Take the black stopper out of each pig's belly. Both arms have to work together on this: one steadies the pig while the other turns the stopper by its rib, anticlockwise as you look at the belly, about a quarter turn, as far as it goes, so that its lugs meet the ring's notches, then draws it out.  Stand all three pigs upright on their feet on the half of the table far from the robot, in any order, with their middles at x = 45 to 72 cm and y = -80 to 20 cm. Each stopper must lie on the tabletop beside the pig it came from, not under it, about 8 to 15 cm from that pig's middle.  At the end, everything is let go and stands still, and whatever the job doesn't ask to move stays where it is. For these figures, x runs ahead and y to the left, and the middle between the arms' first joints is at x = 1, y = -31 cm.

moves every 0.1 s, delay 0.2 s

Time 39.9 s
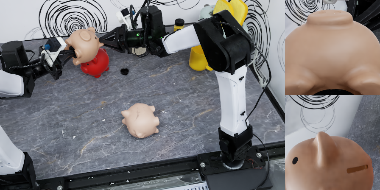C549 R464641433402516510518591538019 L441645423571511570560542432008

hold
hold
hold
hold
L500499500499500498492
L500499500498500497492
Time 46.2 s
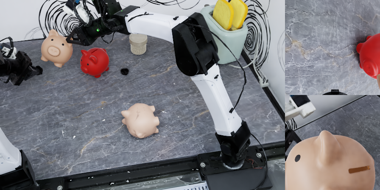C549 R437639434412546510523525594018 L406665423539571559567434535001

R473547506540489476490 L459542497466494522500
R476549504536490478490 L464540502470496520500
R480553503532490480490 L469537507474497518500
R490553501523493483490 L478533505480498513500
R496551501516495486490 L485530502484498510500
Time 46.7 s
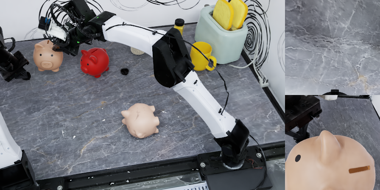C549 R422649434422558524506469595018 L388680429511594531576472558001

R501543502510498490490 L494526493488499506500
R501538503506499493490 L498522492490499504500
R501533502503500495490 L501518492492499502500
R500527500502500496490 L502517492493500501500
R499524500501500497490 L503515493494500501500
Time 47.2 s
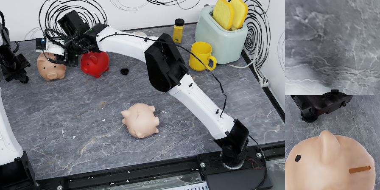C549 R420661434428563529495455589018 L383687432502598520577485562001

R500523500501500496490 L503513494494500501500
R500521499501500497490 L502513494494500501500
R500521499500500497490 L502513494494500501500
R500521499500501497490 L502513494494500501500
R500519499500501497490 L503510494495500501500
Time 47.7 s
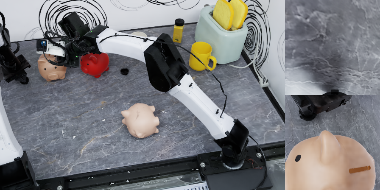C549 R420662434428563529495453588018 L383688432502598520577486562001

R500519499500500497490 L502504496497500501500
R500517498499500497490
R500512498
R500506499
hold
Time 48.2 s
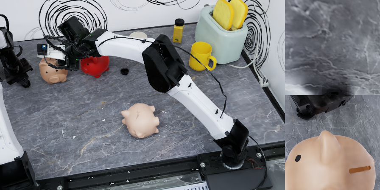C549 R420666434430565529494453588018 L383692430501599515578490562001

hold
hold
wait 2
R500499500500500500525 L500499501500499500514
R500499500500500500525 L500499501500499500509
R500499500500500500521 L500499501501499500506
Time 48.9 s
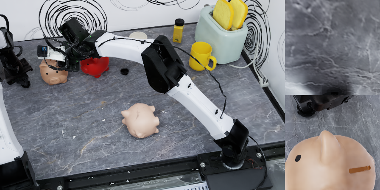C549 R420667434430565529494454588020 L383692430501599514578490562002

L499499502
L499499502
L500499502
L500499502
R501486503501503503500 L506492494498500497500
R503473506502505507500 L512485486494500493500
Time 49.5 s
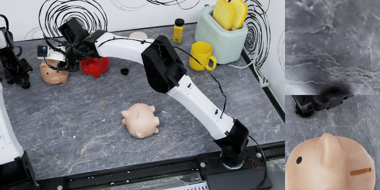C549 R420667434430565529494454588042 L383692429501599514577491563009

R514466495500510510500 L513467484494496489500
R526459483498514512500 L511450487495492486500
R535451468498517514500 L524437486497489484500
R534441460499519518500 L538430481498488483500
R534447456499520519500 L558437467495487483500
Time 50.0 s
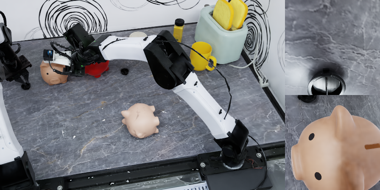C549 R426671431433567532499457590042 L386687427506599509575489565009

R537457456498521519500 L571445461493487483500
R540467458497522518500 L586460456490488482500
R543473459496522517500 L590474452486487481500
R543472459496523517467 L588483451484486482533
R544472459496523518467 L585486453484484483533
